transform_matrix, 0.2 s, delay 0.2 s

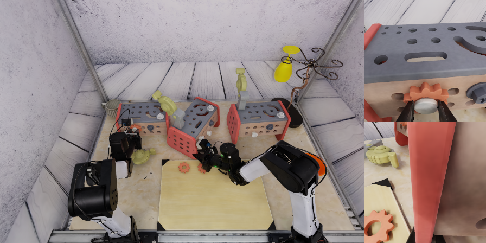R 352 54 50, 50 81 -32, 85 -53 0, 13. L 430 340 124, 95 -4 -30, -4 -100 0, 26. Camera -125 94 848, 65 2 -76, 1 -100 -2
right matrix: 0.174 0.851 0.496 0.352 0.275 -0.526 0.805 0.054 0.946 -0.004 -0.325 0.050; gripper: 0.013
left matrix: 0.296 -0.040 0.954 0.430 -0.008 -0.999 -0.039 0.340 0.955 0.004 -0.296 0.124; gripper: 0.026

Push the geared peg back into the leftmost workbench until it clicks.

right matrix: 0.279 0.619 0.734 0.370 0.204 -0.785 0.585 0.070 0.938 -0.013 -0.345 0.051; gripper: 0.000
left matrix: 0.292 -0.027 0.956 0.430 -0.006 -1.000 -0.026 0.340 0.956 0.002 -0.292 0.123; gripper: 0.010
